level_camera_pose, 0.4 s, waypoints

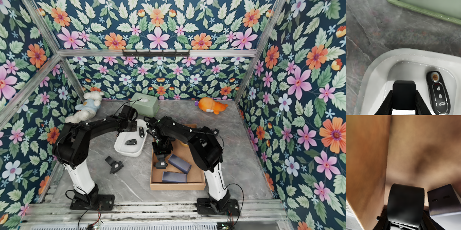R -57 816 380, -12 96 -24, 95 18 24, 36. L -255 826 582, -2 86 50, 100 1 1, 29. Camera 882, 1 77 64, 100 -1 0
R486704345488596476595518524036 L436706396498586550600501501029

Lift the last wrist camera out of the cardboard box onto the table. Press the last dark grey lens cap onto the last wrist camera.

R486701346485597479595520524000 L437704396499585552600501502000
